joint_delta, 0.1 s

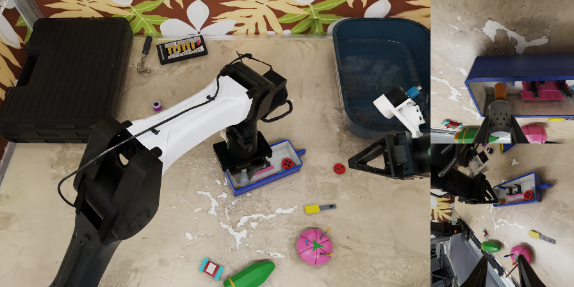R joints -5 81 64 -67 -49 -15, 261 -199 183, 11 75 -65, 26 -66 -71, 35. L joints -42 134 116 -80 12 -62, 288 -3 58, -26 -6 -96, 35 -93 -4, 23. Camera 18 24 703, 47 5 -88, 3 -100 -4

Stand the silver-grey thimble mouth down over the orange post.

R500500500500500500499 L502500486519500501493
